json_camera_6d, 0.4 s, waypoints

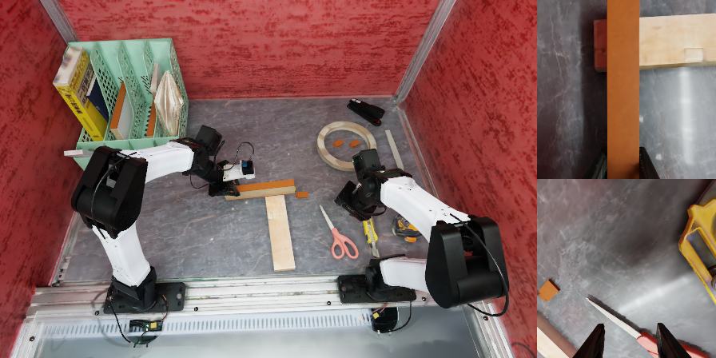R 229 85 882, -16 33 93, 78 61 -8, 40. L -100 33 920, 53 43 73, 5 84 -54, 22. Camera 848, 1 -53 -85
{"right": {"position": [0.229, 0.085, 0.882], "rotation": [0.599, -0.717, 0.356, 0.785, 0.614, -0.082], "gripper": 0.040}, "left": {"position": [-0.100, 0.033, 0.920], "rotation": [0.846, -0.326, -0.422, 0.054, 0.840, -0.540], "gripper": 0.022}}

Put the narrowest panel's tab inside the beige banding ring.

{"right": {"position": [0.156, 0.039, 0.900], "rotation": [0.881, -0.221, 0.418, 0.369, 0.874, -0.315], "gripper": 0.040}, "left": {"position": [-0.100, 0.033, 0.920], "rotation": [0.846, -0.326, -0.422, 0.054, 0.840, -0.540], "gripper": 0.000}}
